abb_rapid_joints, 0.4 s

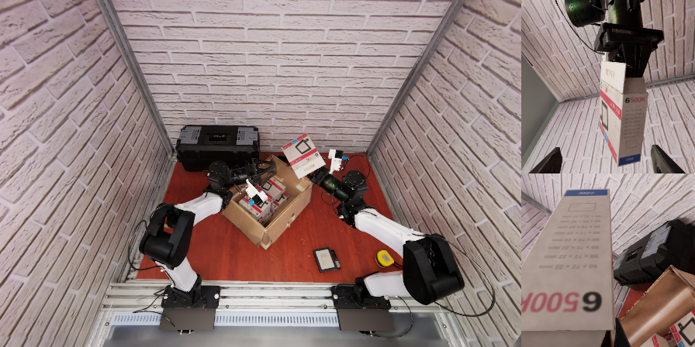R joints 18 79 42 42 -28 57, 384 -102 310, 70 71 8, 46 -35 -82, 3. L joints -20 96 54 60 58 92, 349 21 325, 17 -97 17, 32 -11 -94, 70. Camera -128 71 893, 63 -1 -78, 0 -100 2
T_ROB_R: MoveAbsJ [18.0,79.0,42.4,42.1,-28.5,57.1], vmax, fine, tool0;
T_ROB_R: g_MoveTo 2.6;
T_ROB_L: MoveAbsJ [-20.2,96.0,54.5,59.7,58.2,92.2], vmax, fine, tool0;
T_ROB_L: g_MoveTo 70.5;

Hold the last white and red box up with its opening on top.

T_ROB_R: MoveAbsJ [20.4,72.0,38.7,39.7,-33.3,73.8], vmax, fine, tool0;
T_ROB_R: g_MoveTo 1.2;
T_ROB_L: g_MoveTo 69.6;
